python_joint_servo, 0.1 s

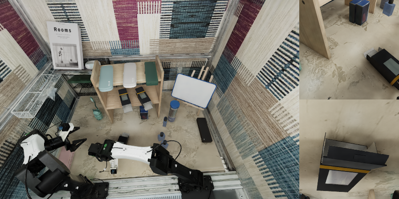R joints 76 140 130 -74 25 -107, 197 160 81, 42 0 -91, -1 100 0, 92. L joints 48 87 66 -87 65 111, 256 353 209, 56 -71 -42, -79 -62 0, 92. Camera -83 -31 900, 64 -4 -77, -6 -100 0
right.servo_j([1.331, 2.441, 2.274, -1.285, 0.435, -1.862])
right.gripper.move(0.092)
left.servo_j([0.832, 1.511, 1.144, -1.523, 1.133, 1.937])
left.gripper.move(0.092)

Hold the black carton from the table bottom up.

right.servo_j([1.306, 2.435, 2.174, -1.162, 0.434, -1.907])
